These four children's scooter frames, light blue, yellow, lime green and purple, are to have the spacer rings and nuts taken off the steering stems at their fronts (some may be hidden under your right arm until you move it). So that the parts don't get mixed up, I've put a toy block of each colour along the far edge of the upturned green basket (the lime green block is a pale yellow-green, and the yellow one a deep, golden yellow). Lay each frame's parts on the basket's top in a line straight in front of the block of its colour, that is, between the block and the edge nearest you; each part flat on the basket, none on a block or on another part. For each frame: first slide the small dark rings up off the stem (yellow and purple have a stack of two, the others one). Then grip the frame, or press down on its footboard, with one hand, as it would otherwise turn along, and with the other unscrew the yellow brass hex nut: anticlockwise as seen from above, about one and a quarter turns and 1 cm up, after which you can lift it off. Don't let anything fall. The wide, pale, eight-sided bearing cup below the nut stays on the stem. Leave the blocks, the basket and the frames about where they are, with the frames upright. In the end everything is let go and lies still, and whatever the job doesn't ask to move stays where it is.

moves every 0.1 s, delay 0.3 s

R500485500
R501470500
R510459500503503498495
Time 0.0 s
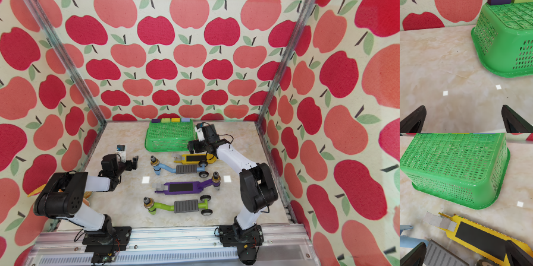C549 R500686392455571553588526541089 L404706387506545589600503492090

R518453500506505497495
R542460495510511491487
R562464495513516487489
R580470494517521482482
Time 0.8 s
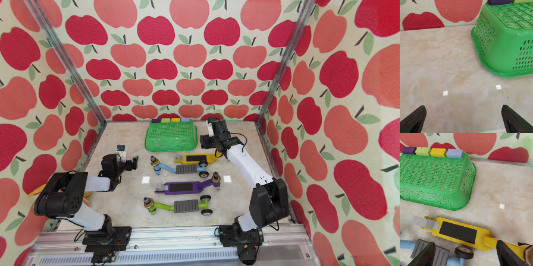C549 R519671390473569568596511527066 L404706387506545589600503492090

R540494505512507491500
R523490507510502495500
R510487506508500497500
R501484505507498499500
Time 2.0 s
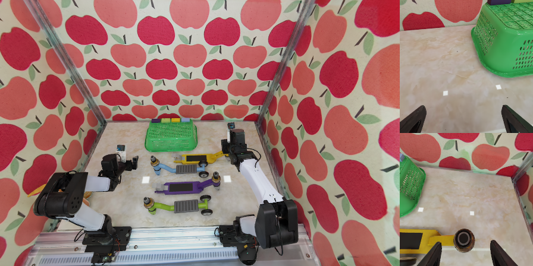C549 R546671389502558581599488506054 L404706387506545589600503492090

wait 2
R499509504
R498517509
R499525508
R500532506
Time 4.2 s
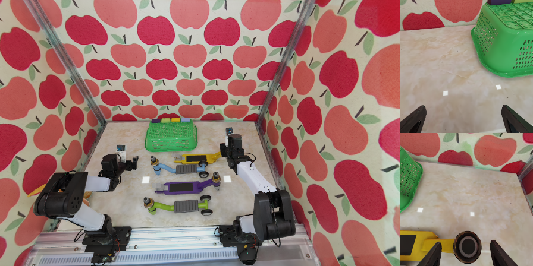C549 R546682391502558582599488506054 L404706387506545589600503492090

R501500500499499500491
R501500500499500500468
R500500500500500500472
R499500500500500500486
R499500499500500500492
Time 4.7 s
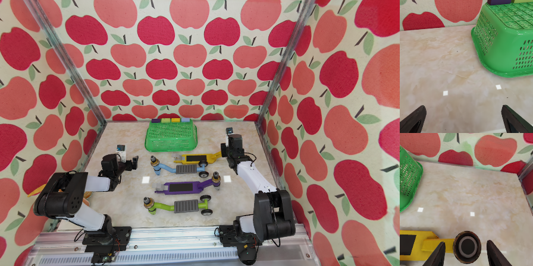C549 R546682391501558582599488507039 L404706387506545589600503492090

R500500500500500500492
R500500500500500500492
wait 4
R499492500
R498483500
R498474500
R497465501
R490460504501499500490
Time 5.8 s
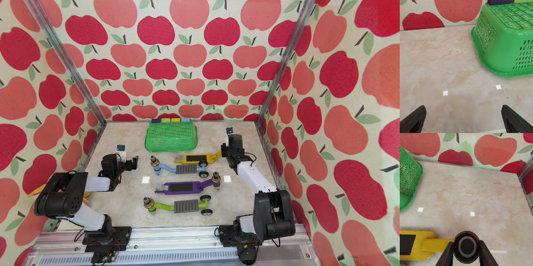C549 R546682391501558581599488507027 L404706387506545589600503492090

R482458506501498501490
R467467517501495502490
R456484526499494502490
R443500536497492502490
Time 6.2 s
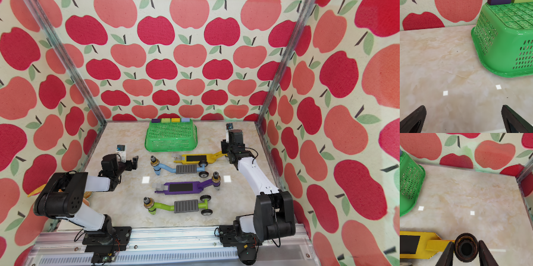C549 R544674393500559581599488508027 L404706387506545589600503492090

R435504541497492503490
R430498546499491504490
R429493549501491505490
R429496549501491505490
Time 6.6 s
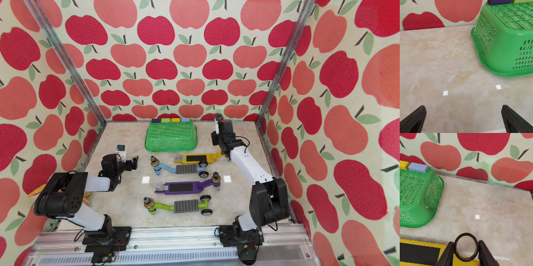C549 R528670402491559580598490519027 L404706387506545589600503492090

R428503547501490506490
R428512544499489505490
R428518542498488505490
R434518538498489505490
